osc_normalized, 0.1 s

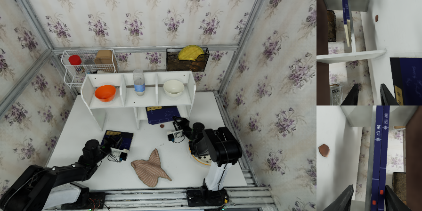R 391 -168 118, 79 60 -12, 9 7 99, 46. L 285 142 110, 76 -59 -27, -23 15 -96, 31. Camera -144 -63 876, 66 -1 -75, -2 -100 -1

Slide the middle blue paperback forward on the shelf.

[0.003, -0.003, 0.000, 0.000, 0.000, 0.000, -0.04, 0.023, -0.102, 0.001, -0.017, -0.033, 0.009, 0.10]
